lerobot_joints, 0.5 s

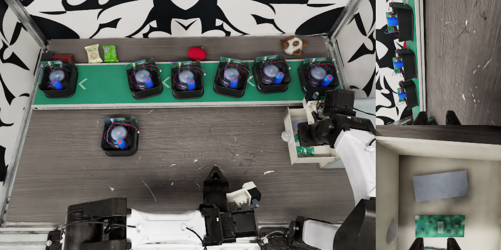R joints -12 79 52 -44 -3 -15, 292 -359 100, 33 -2 -94, 6 -100 4, 19. L joints -85 116 73 -30 -61 16, 179 -83 96, 89 -6 -45, -46 -3 -89, 16. Camera -17 -20 881, 41 2 -91, -1 -100 -2
{"right_j1.pos": -11.8, "right_j2.pos": 78.8, "right_j3.pos": 52.1, "right_j4.pos": -43.8, "right_j5.pos": -2.8, "right_j6.pos": -15.3, "right_grip.pos": 22, "left_j1.pos": -85.3, "left_j2.pos": 115.5, "left_j3.pos": 73.0, "left_j4.pos": -30.0, "left_j5.pos": -61.5, "left_j6.pos": 15.9, "left_grip.pos": 19}

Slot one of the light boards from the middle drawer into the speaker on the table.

{"right_j1.pos": -12.4, "right_j2.pos": 81.4, "right_j3.pos": 49.8, "right_j4.pos": -39.2, "right_j5.pos": -3.5, "right_j6.pos": -16.6, "right_grip.pos": 23, "left_j1.pos": -85.3, "left_j2.pos": 115.5, "left_j3.pos": 72.9, "left_j4.pos": -30.0, "left_j5.pos": -61.5, "left_j6.pos": 15.9, "left_grip.pos": 19}
